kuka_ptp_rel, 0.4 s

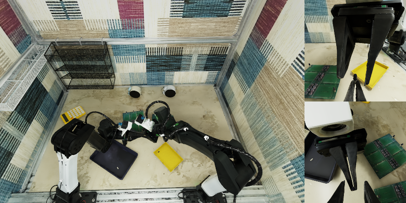R joints 36 84 53 -15 -25 -24, 277 -20 140, 25 72 -65, 94 -34 -1, 30. L joints -27 119 39 80 69 0, 277 -6 113, -9 -100 0, -100 9 1, 3. Camera -127 -61 884, 63 -1 -77, -3 -100 -1

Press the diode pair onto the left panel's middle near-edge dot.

R: PTP_REL {A1 0.03, A2 -0.06, A3 -0.25, A4 -0.06, A5 -0.14, A6 0.08}
R: GRIP(15.3)
L: GRIP(0.0)
